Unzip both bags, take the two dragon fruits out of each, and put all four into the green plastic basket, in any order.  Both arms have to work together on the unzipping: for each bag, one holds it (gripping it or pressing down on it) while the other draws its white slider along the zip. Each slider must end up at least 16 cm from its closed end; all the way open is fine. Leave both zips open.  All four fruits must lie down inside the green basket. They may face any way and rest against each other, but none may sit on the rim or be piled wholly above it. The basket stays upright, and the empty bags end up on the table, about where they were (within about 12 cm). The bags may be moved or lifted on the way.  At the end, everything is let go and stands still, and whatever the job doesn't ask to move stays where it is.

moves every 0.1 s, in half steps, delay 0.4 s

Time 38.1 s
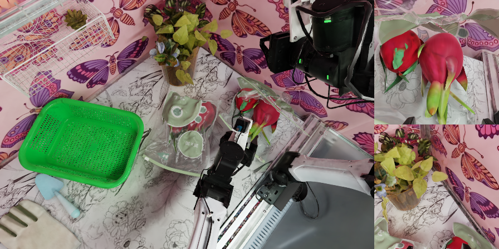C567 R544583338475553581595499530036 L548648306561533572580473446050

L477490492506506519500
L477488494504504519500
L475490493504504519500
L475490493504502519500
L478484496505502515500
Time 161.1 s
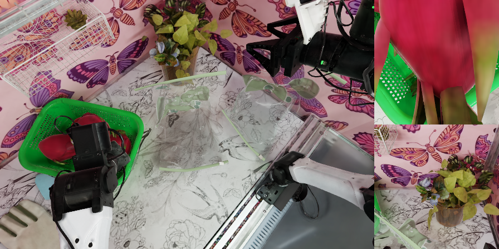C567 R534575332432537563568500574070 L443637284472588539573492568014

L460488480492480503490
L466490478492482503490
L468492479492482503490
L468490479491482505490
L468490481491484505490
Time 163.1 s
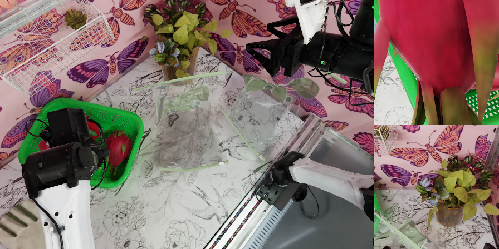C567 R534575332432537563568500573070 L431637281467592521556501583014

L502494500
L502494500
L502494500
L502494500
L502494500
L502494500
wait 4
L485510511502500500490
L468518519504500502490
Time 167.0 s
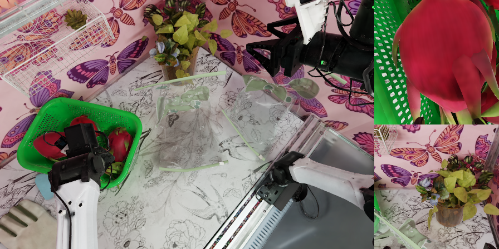C567 R534575332432537563568500573070 L427657283467592522555500584036

L538426442519524514500
L529446435524534519500
L523452452532542523500
L518456466536548524500
L515452473540550526500
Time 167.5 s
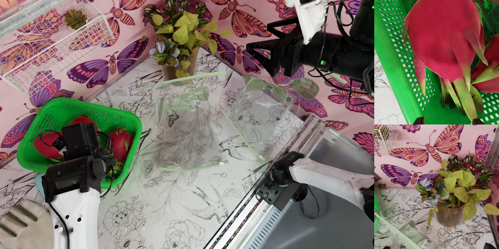C567 R534575332432537563568500573070 L433647277468592523559500581036

L512450479540548524500
L512452485536544524500
L511454493532538521500
L508464503524528517500
L510472503521524512500
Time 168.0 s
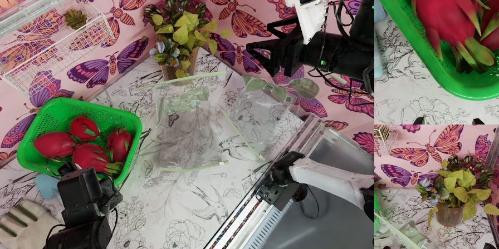C567 R534575332432537563568500573070 L439643261468585541577498564036

L508474501521522510500
L509476495519520510500
L509472493519518510500
L510470497519518510500
L511474495519518510500
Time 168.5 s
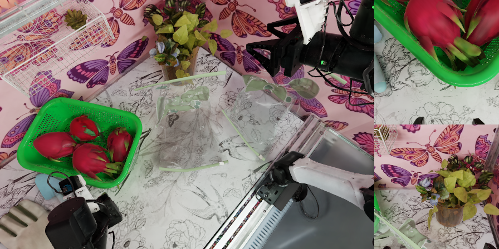C567 R534575332432537563568500573070 L440640257470577556587498549036

L509476495517516510500
L508478501515512508500
L505478507513510507500
L505482509512506505500
L503484506512504505500
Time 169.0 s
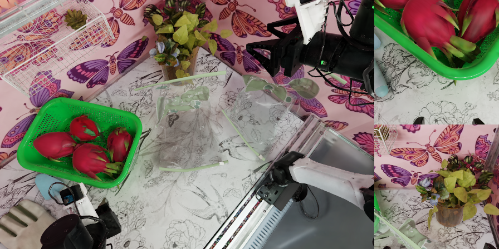C567 R534575332432537563568500573070 L441638253473573563591499541036

L503486506512504503500
L503484506512504503500
L501484506510504503500
L499486506508502503500
L500494502
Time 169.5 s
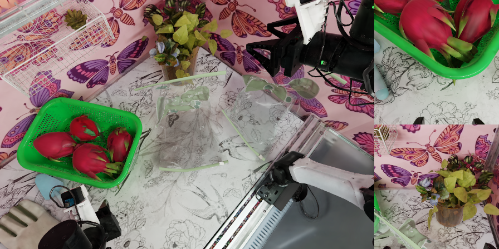C567 R534575332432537563568500573070 L442638253474571565592499538036

hold
hold
hold
hold
hold
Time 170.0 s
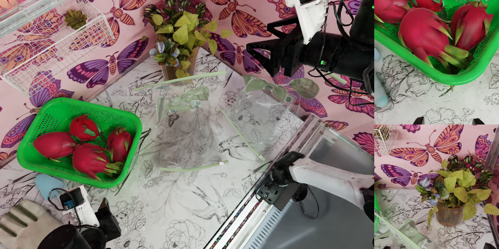C567 R534575332432537563568500573070 L442635254474567569593499537036

hold
hold
hold
hold
hold
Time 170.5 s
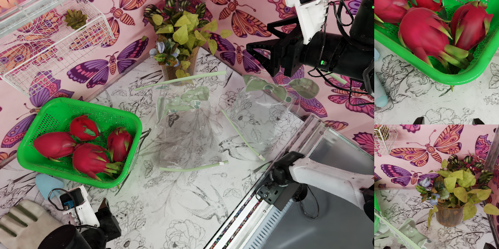C567 R534575332432537563568500573070 L442636254474567569593499537036

hold
hold
hold
hold
hold
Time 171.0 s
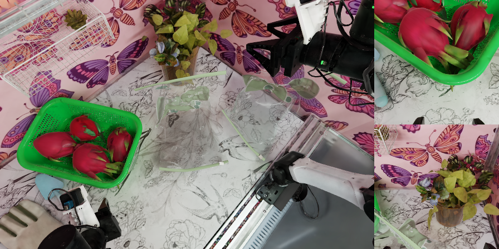C567 R534575332432537563568500573070 L442635254474567569593499537036

done
